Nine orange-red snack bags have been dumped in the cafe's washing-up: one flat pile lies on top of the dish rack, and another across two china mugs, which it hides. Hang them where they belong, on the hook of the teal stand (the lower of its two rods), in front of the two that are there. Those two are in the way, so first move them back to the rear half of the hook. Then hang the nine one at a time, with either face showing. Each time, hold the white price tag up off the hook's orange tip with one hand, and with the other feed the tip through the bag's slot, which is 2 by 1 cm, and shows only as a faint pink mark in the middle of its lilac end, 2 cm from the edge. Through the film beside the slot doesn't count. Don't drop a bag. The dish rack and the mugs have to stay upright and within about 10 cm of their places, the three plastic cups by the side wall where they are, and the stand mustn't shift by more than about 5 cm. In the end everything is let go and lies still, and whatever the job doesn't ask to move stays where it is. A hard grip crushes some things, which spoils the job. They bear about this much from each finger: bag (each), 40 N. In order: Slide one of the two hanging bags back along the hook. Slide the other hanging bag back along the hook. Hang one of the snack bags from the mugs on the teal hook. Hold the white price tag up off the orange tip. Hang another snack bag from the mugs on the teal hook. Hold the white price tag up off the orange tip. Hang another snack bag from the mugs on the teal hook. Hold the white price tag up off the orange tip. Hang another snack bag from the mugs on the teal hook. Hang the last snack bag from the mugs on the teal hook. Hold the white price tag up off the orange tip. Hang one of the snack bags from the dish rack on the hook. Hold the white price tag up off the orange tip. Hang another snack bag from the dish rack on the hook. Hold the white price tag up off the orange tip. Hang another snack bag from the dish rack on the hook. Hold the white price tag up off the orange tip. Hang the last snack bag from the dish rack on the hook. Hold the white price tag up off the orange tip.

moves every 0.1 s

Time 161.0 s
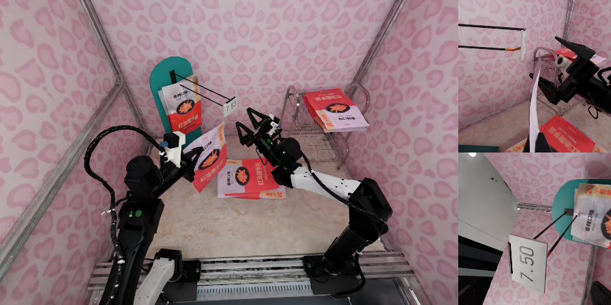C550 R509607382438453563466588533093 L477609348564499576576492436004

R481500518501500500500
R481499517
R482498517501500501500
R489488510503500502500
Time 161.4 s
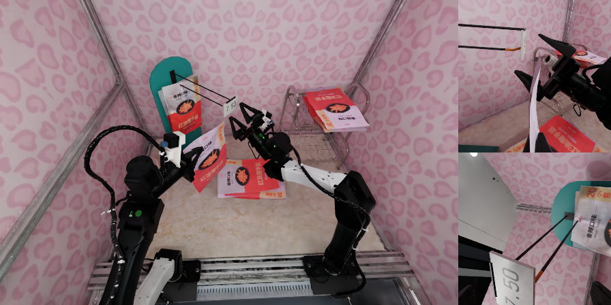C550 R503605388439451562465587535093 L477609348564499576576492436004

R495480504505500503500
R499471499506500504500
R501466497507500505500
R500467497507500505500
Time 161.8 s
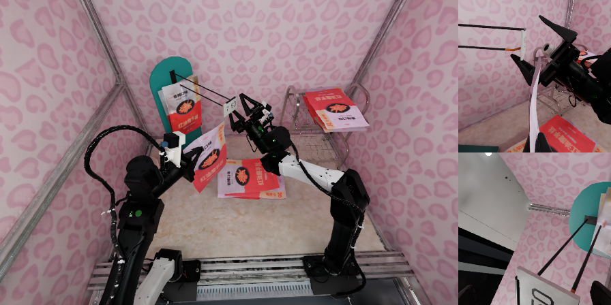C550 R503595388443443558460582541093 L477609348564499576576492436004

R499472498506500504500
R504480493504500502500
R511486486
R511492487
